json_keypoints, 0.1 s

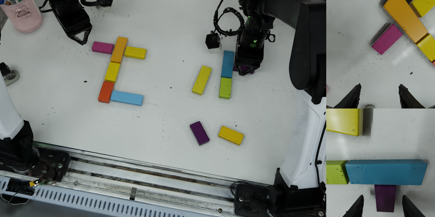R 374 -196 26, -4 -1 -100, 100 -2 -4, 54. L 347 262 90, -1 1 -100, -73 -68 0, 54. Camera -131 -61 720, 43 8 -90, 18 -98 0
{"right": {"points": [378.6, -194.6, 146.3, 337.0, -195.3, 27.8, 411.2, -196.4, 25.0]}, "left": {"points": [347.6, 261.0, 210.5, 319.7, 236.7, 90.5, 374.1, 287.0, 90.5]}}

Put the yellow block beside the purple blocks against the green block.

{"right": {"points": [360.1, -193.1, 176.0, 321.7, -191.8, 56.4, 395.9, -196.7, 55.6]}, "left": {"points": [347.5, 261.0, 210.6, 319.5, 236.8, 90.6, 373.9, 287.1, 90.6]}}
